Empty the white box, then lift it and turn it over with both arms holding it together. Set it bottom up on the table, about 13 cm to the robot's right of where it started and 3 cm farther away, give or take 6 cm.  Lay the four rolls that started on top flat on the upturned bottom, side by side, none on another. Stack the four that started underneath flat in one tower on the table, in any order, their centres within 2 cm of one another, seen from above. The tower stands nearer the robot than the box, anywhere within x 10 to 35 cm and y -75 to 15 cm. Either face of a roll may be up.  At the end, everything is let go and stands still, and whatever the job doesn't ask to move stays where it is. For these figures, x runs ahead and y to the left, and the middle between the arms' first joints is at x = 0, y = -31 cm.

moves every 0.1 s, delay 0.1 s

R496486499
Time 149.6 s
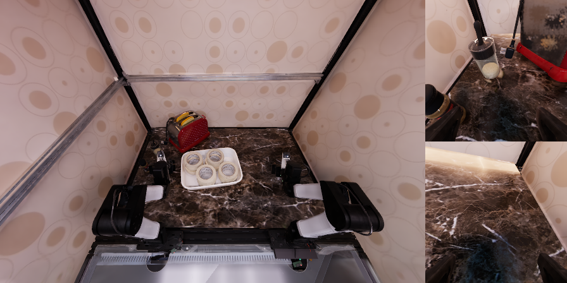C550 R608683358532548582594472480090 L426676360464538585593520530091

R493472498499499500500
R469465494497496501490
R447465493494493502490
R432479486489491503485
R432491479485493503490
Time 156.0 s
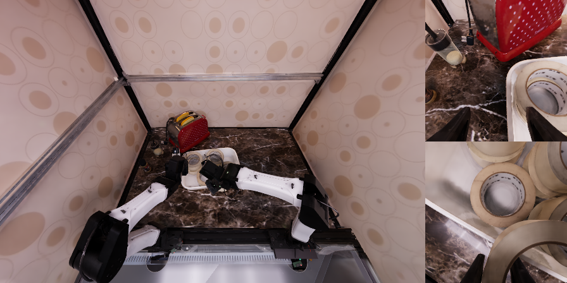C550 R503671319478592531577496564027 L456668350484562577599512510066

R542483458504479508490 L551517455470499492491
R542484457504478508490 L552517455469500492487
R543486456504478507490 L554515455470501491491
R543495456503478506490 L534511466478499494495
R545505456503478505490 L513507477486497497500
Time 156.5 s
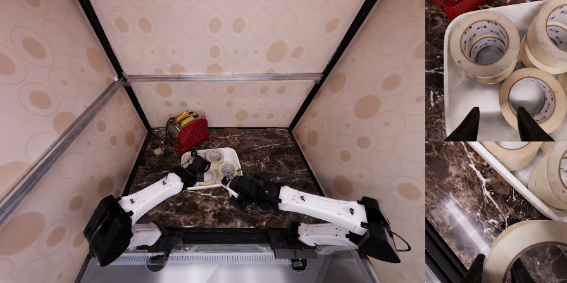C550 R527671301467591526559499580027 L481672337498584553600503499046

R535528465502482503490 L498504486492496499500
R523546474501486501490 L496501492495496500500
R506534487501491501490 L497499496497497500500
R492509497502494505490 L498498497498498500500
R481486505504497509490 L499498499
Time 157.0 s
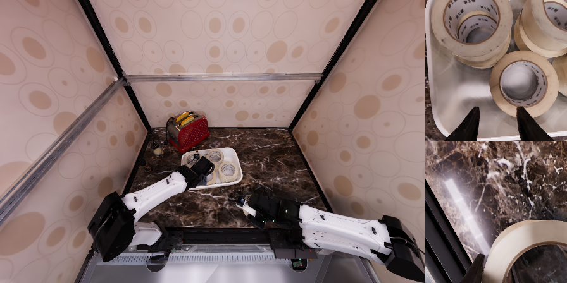C550 R545687288468593518546498589027 L483674333498589546600501501046

R480482507505498509490
R485485505504498507490
R488486504503498506490
R490487503502499505490
R492489503502499504490
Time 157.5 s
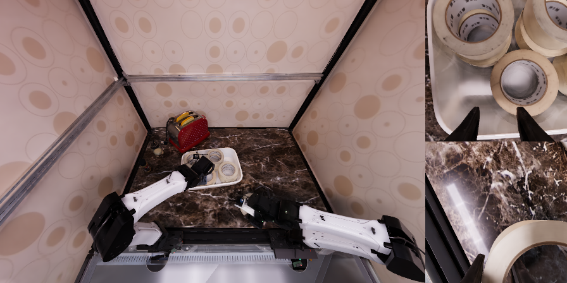C550 R542686288463591520543498590027 L482673332498589545600501502046

R494492502501500503490
R496496501
R499498500
hold
hold
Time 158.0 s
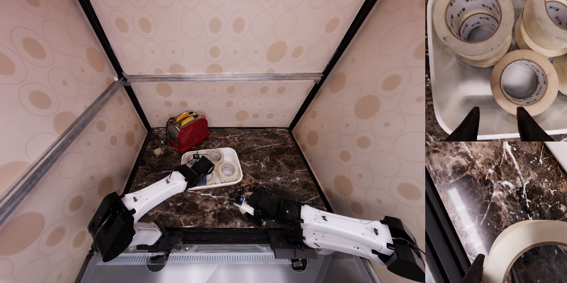C550 R540683289460589521543499590027 L482673332498589545600501502046

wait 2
L500507506
L500514511
L501525518
L502534521
L502539520
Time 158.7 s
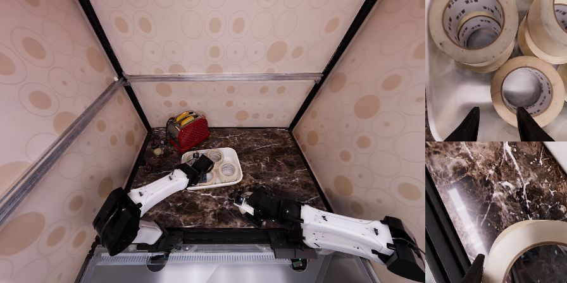C550 R540683289459589521543499590027 L482677337497589544600501504046

L501540519
L502532516
L503525514502502499500
L503515508502502499500
L502509503
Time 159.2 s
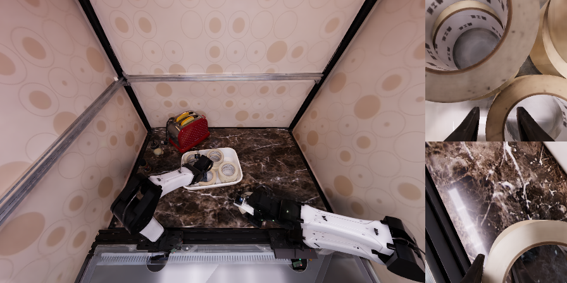C550 R540683289460589521543499590027 L482690343496590544600502504046

R500508500 L500506499
R499515500 L499506497
R498523500 L498506496
R499531499 L498504497
R500530498 L499502499499501501464
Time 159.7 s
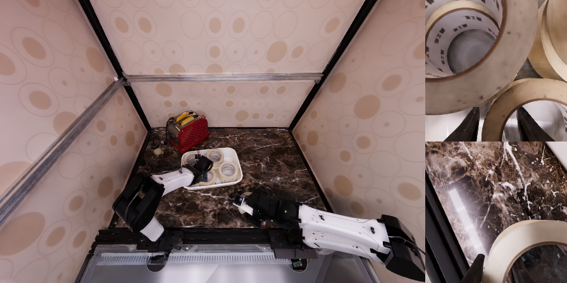C550 R539686289460589521543499590027 L482691344498589545600501503046

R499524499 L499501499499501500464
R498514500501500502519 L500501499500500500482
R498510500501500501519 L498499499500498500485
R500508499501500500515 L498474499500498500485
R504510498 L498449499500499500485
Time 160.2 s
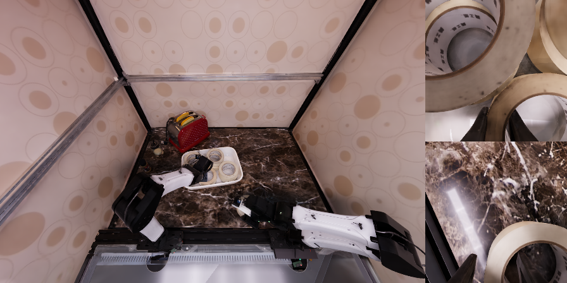C550 R538691290458588521543499590044 L483691344498589545600501501025

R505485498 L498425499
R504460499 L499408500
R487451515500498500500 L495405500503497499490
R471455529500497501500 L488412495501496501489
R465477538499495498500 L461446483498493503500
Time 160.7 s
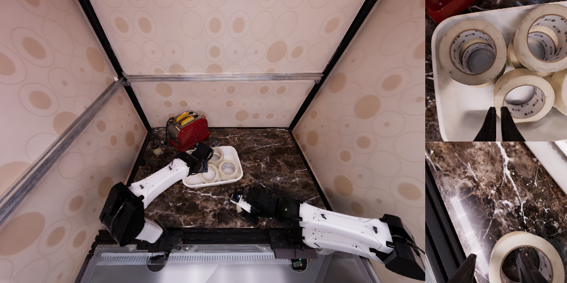C550 R532676293453585524543498590044 L484664346501588547600498500009

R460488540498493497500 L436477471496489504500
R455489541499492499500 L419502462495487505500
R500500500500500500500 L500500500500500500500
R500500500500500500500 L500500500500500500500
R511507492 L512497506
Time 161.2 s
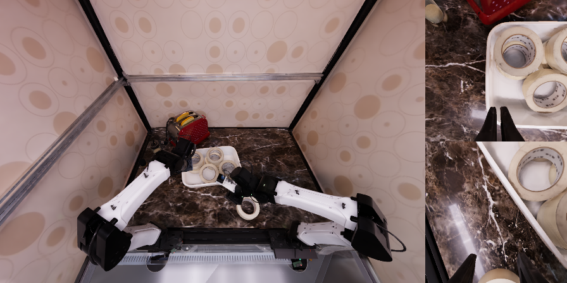C550 R520670307453585523541498591044 L468656341494589545599500511008

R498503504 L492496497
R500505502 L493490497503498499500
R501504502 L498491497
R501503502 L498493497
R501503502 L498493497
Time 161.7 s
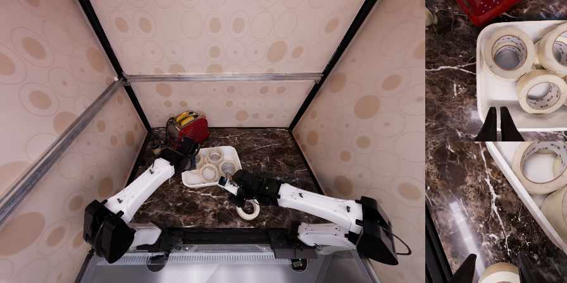C550 R521671306454586522541499591044 L469657342495589545599500511008

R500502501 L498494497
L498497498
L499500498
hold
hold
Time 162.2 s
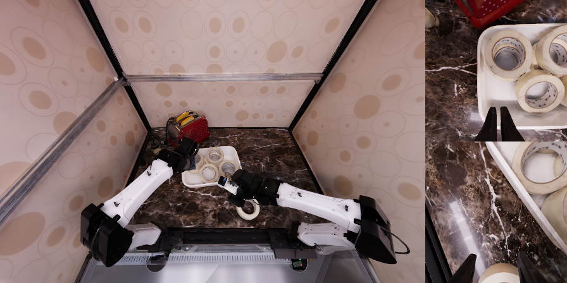C550 R520671306454586522541499591044 L469655342496588547599499511008

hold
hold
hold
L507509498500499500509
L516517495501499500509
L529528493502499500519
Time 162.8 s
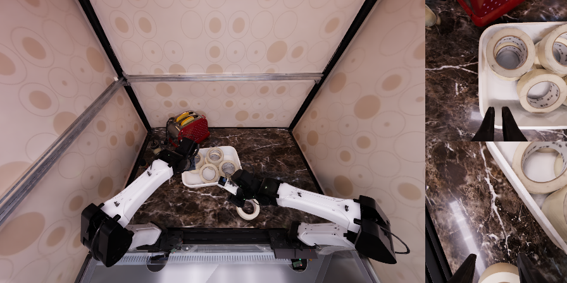C550 R521671306455587521541499591044 L469656341495589546599500511014

L539534493504498499515
L543538496505497498522
L543540497506495498515
L529525503506494497507
L517510507506495497500
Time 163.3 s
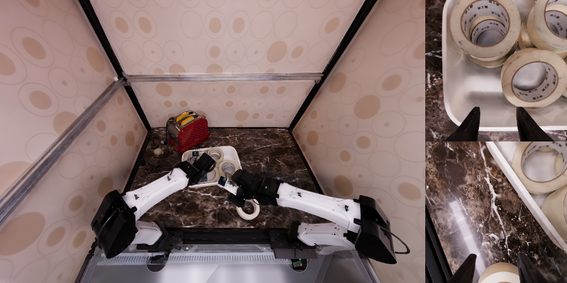C550 R521671306455587521541499591044 L483672334494589546600503508045

L507499510505495497500
L503498508504497498500
L502499506502498499500
L502500505
L502501504
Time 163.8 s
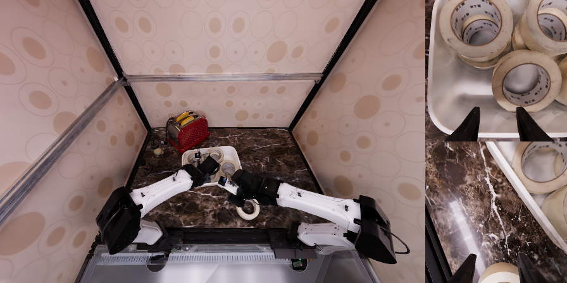C550 R521671306455587521541499591044 L486673335494587549599500512045

L502501503
L501500502
L501498501
L501498501
L501498501
L501498501
L501498501
hold
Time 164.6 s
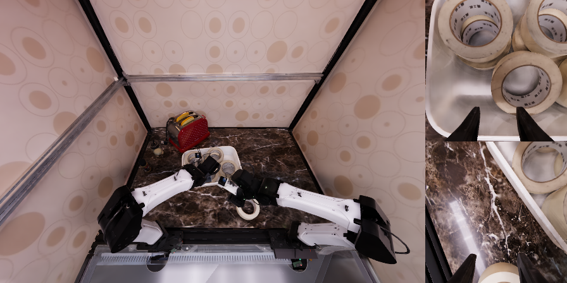C550 R521671306455587521541499591044 L486673336494587549599500513045

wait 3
L499507504
L499513508
L499524513500501499500
L498532516
L498536516
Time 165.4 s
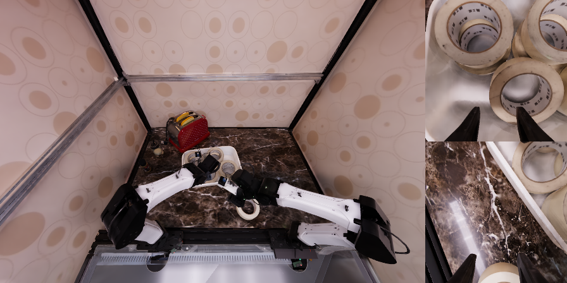C550 R521671306455587521541499591044 L486676340493586551599499514045

L501536515499503499500
L504529513500504498500
L504524510500504498500
L504516505500504498500
L503511500499503498500
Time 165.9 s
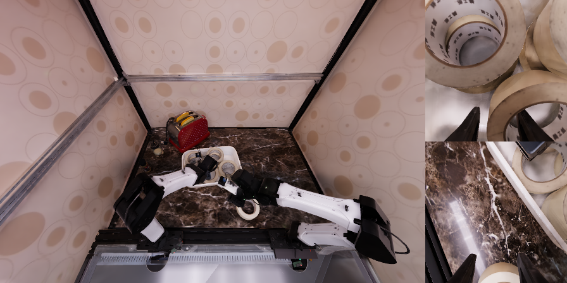C550 R521671306455587521541499591044 L485686346492586551599500515045

L502509496498503498500
L500509494497503499500
L500509494497503500500
L499510493497503500500
L499508494497502500464
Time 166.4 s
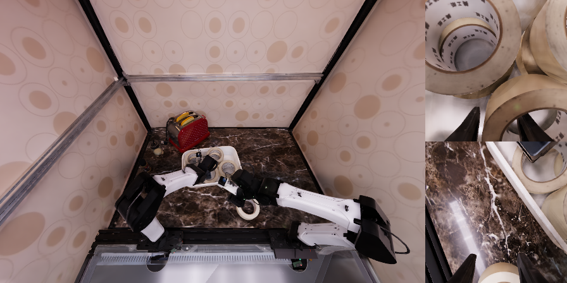C550 R521671306455587521541499591044 L486687347494585552599499513045

L499505496498501500464
L501502499499501499483
L501498502501499499488
L501498502501499499488
L501497502501500499488
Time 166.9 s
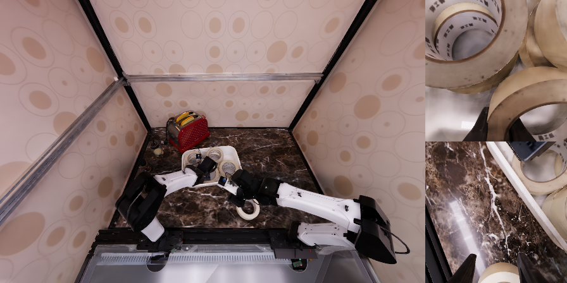C550 R521671306455587521541499591044 L485689345495587549599499512022

L501497502
L501497502
L501483501
L501469499
L501453498499499499490
L503440498497500498490
L502437497486500498490
L499442493474499498490
L496448489465499499490
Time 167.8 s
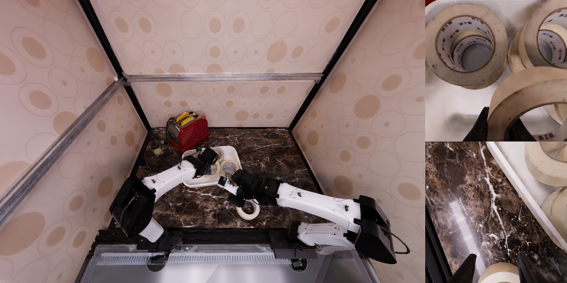C550 R521671306455587521541499591044 L487675346496588547599498511022

L493462478457501501490
L476489461462500503490
L460506451471498503490
R490500510 L438517443480493503490
R480499519501499502500 L429514447488490501490
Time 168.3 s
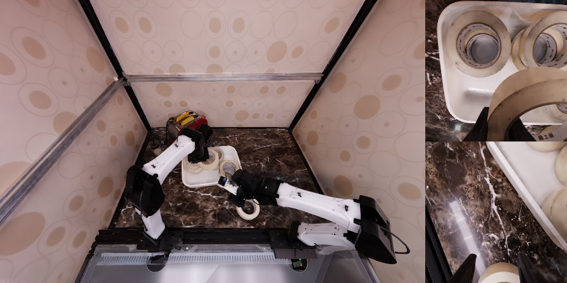C550 R520671306455587521541499591044 L482661347498599514598499518022

R465498534501499503500 L426506456496488499490
R455497542502498505500 L429504465501488498490
R447494547503497507500 L432508469502488498490
R445493547503496508500 L433512470501489499490
R445493546503496508500 L434514470500490499490
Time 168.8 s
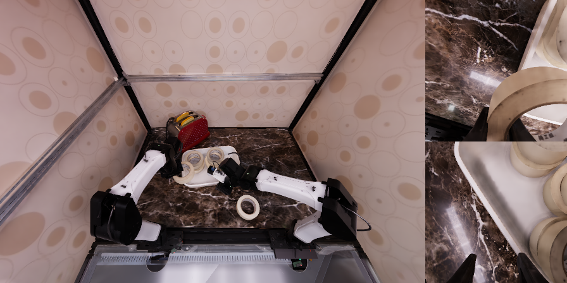C550 R508672320455586523542498591044 L452667332495600507593502538023

R445494546503496508500 L435514471501491499490
R446495546502496507500 L444526474501493499490
R447497545501496507500 L452538477501496499490
R449498544501496506500 L475530487
R452501541500496505500 L491514498502504498490
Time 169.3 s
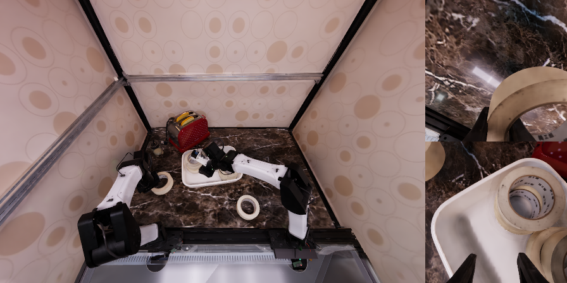C550 R483669344446580527540497591044 L422679319493600504581503558023

R470505523498496502500 L502500507503506499490
R487507506497497500500 L505499505502505498490
R501509493496497498500 L505499501500503498490
R500506492496497499500 L506499499499503498490
R499504494497498500500 L505499498
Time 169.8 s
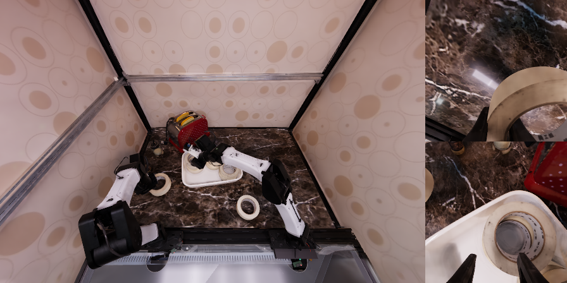C550 R474669353443578527539497592044 L420681320493600507583502556023

R499503495498498500500 L504499498
R498503496 L503499498
R499503497 L502499498
R499503498
R500503499
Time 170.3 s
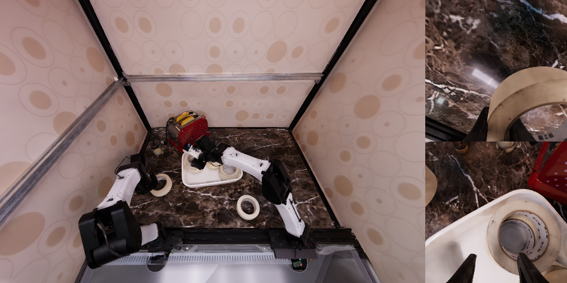C550 R474670352443578524537498593044 L421681319495600506584501554023

R500503499
R501503500 L499499502
R501502500 L499499502
R501503500 L499499502
R500503500
R500502500
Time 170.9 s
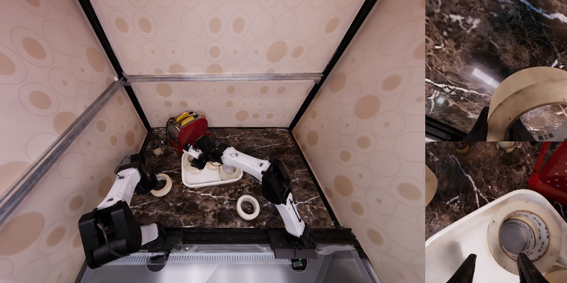C550 R474670352443578524537499593044 L421681319495600506584501554023

R501503500
R501502500
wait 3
R499506501500495500500
R497511502500491500500
R491519503500488500500
R486521506500488501500
R480516508501491502500
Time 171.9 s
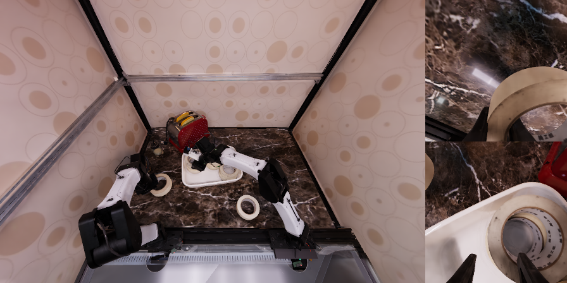C550 R474677352443580518530500595044 L421681319495600506584501554023

R476512507502494503500
R479507505501497503500 L499508500
R483507504501498503500 L499517500
R488502501 L499528499
R491499498 L500537495
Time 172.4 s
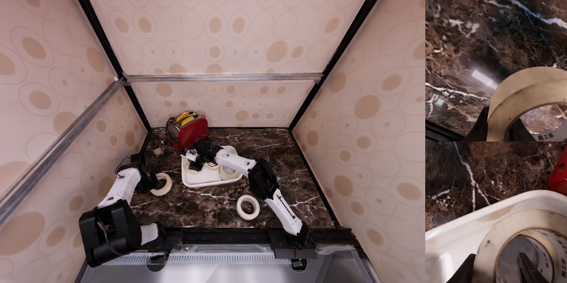C550 R468684356441579517525499597045 L421682321494600507584501554023

R494498497 L500534495
R494498497 L499527498
R494498497 L498515500
R494498497 L499509499
R495497497499499500464 L500506497
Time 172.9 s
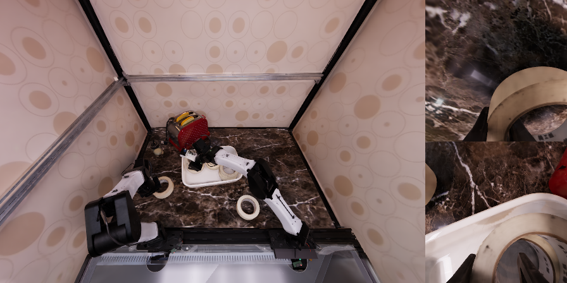C550 R467685356440579517525499597045 L421692320495600506584501554023

R497497497499500500464 L501506494
R500498498499500500481 L501506492
R501498499500501500481 L501506492
R501499499500501500481 L501505493
L501503496
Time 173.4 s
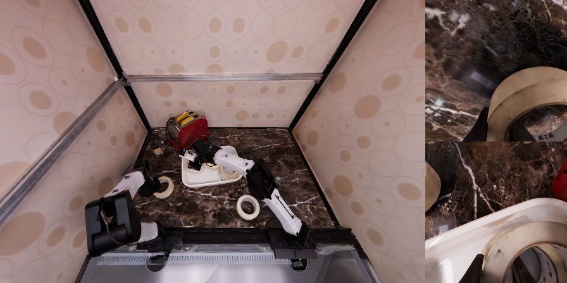C550 R466684356440579516524499597029 L421693320494600507584501554023

R501499499 L500502498
R501473499 L500501498500499500524
R501447499 L500501499500499500524
R503432483500500500490 L500500499500499500517
R503423471503499503490
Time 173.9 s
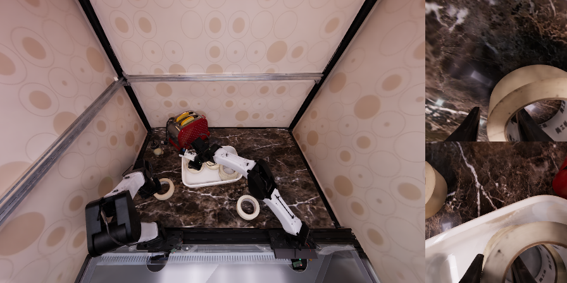C550 R466679355442580514525501597029 L421693320494600506584501554045

R511442446502498501490 L501476499500500499500
R514450432503498501490 L502453500
R513457429505498503490 L519445512503514500500
R508460435507499506490 L538451523506526500500
R506468441508500508490 L558470525504539498500
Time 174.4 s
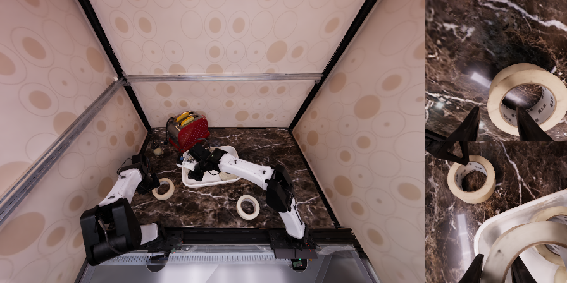C550 R471668331445584507520505598029 L421684322494599509585500553045

R506475443508502509490 L564481526503544498500
R505484444508502509490 L562483531505545498500
R503490444508502509490 L562483536507546498500
R500499450507503510490 L563482538508546498500
R500508454507504511490 L564481541510547498500
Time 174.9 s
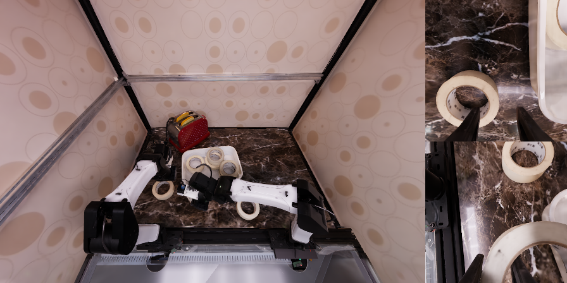C550 R478670295447584504514504599029 L447675333504599517600497494045

R496524472507505511490 L565481542511548498500
R492535487507505512490 L566482543511549497500
R485517504506505513490 L561498539511545497500
R481499513506505512490 L557513534510542497500
R479484516506505512490 L538514521507529498500
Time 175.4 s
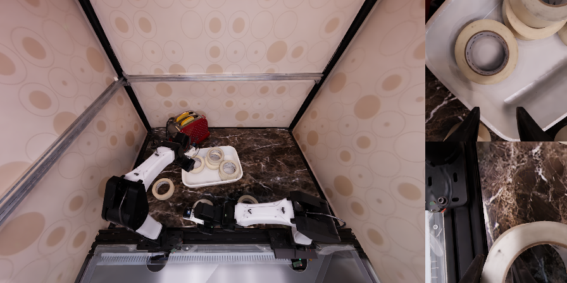C550 R484687279447585504513503599029 L469671347516597520583498444045

R481481515506504511490 L524505515506518498500
R486484514506503508490 L514492512506509497500
R489486513505503507490 L511489511506505496500
R491488511504502505490 L510490509504504497500
R493490507503501504490 L509491508504503497500
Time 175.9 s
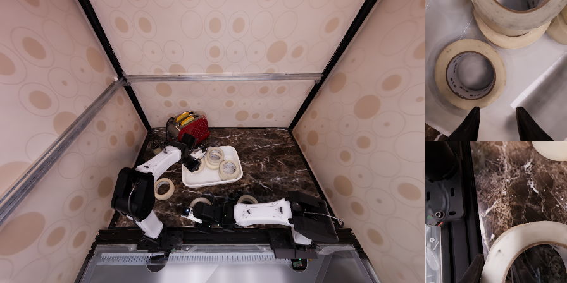C550 R480685282441581509516501599029 L476676350521596519568500427045

R495492505502500503490 L508492507503502497500
R496493503 L505496503
R497494502 L503499500
R498495500
R498495500
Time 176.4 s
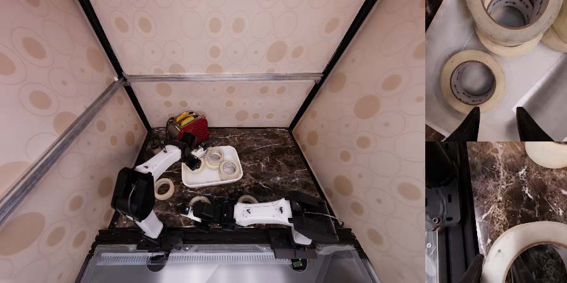C550 R479684283440579511516499599029 L478674352524595521566500425045

R499496500
R499496500
R500497499
R500498499
R501498499
hold
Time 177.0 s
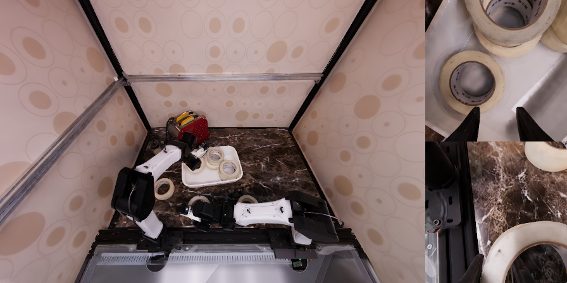C550 R478684283439578511516499599029 L478674351524595521566500425045

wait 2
R501502499
R501502499
R501502499
R497510495 L502508502
R494519491 L505516503
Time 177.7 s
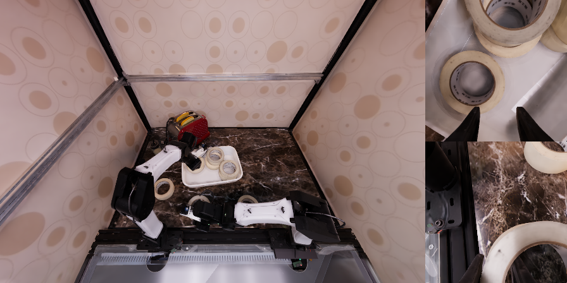C550 R478683283438578511516499599029 L478674351524595521566500425045

R494525492 L510530505
R495531494 L512543504
R498532495 L511549504
R501531496 L510547506
R503527496500501497517 L508537508
